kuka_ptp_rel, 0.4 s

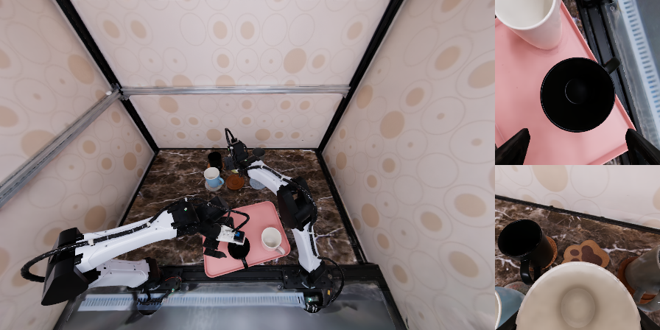R joints 34 123 102 -20 14 12, 513 -3 157, 74 21 -64, 27 -96 -1, 81. L joints -59 80 59 -49 21 43, 107 13 137, -13 -46 -88, -96 28 0, 95. Camera -61 -58 798, 64 -1 -77, -1 -100 0

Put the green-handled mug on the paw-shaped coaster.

R: PTP_REL {A1 -1.36, A2 5.97, A3 7.85, A4 -1.75, A5 -1.07, A6 -1.01}
R: GRIP(66.8)
L: PTP_REL {A1 0.00, A2 0.00, A3 0.00, A4 0.00, A5 0.10, A6 0.00}
L: GRIP(95.4)
